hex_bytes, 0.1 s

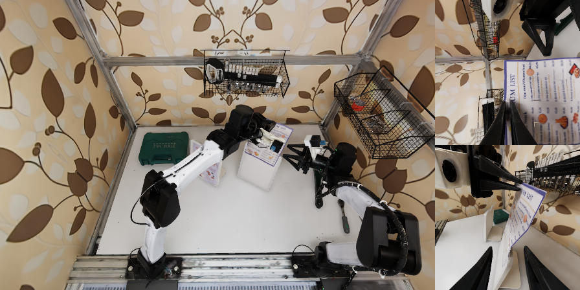R 265 629 478, -86 6 51, 51 2 86, 50. L 194 540 538, 81 26 52, -21 96 -16, 8. Camera 885, -1 77 63, 100 1 0

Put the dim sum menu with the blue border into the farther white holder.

7FC7FE80480080080078A7F081280A80280D7FCFFF
